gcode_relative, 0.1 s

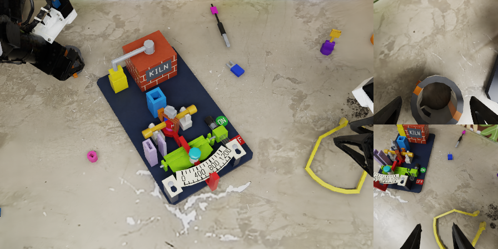R 260 -259 184, 56 48 -68, 64 -77 -1, 42. L 532 261 40, 45 -33 -83, -58 -81 1, 87. Camera 11 17 709, 46 -3 -89, -3 -100 2

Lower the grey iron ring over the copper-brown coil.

T1 G91 G1 X0.0 Y0.0 Z0.0 A0.0 B0.0 C0.0 S42.1
T2 G91 G1 X0.3 Y0.2 Z0.5 A0.0 B0.0 C0.0 S87.6
